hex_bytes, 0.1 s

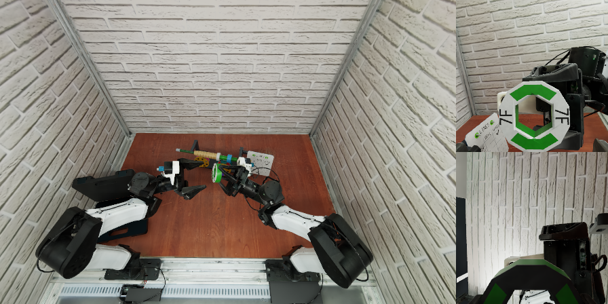R -29 573 367, -89 -28 36, -28 96 4, 66. L -94 575 361, 97 -22 13, 16 11 -98, 89. Camera 881, 0 78 63, 100 0 0

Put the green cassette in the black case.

8008008008008008005DB7F57EA82E7FE8007E9091
